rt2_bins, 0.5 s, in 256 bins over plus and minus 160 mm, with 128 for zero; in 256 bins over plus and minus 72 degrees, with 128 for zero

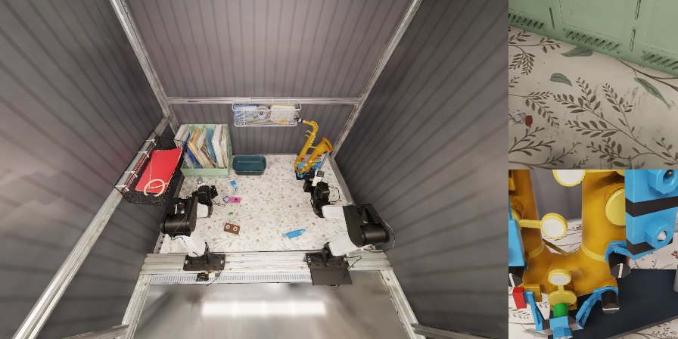R 412 -299 136, 96 -11 -26, -14 -99 -9, 54. L 397 372 63, 82 36 -45, 39 -92 -1, 89. Camera -125 54 897, 63 0 -77, -1 -100 -1

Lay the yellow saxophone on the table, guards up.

0 144 161 191 130 108 135 101 128 128 128 128 128 128 0
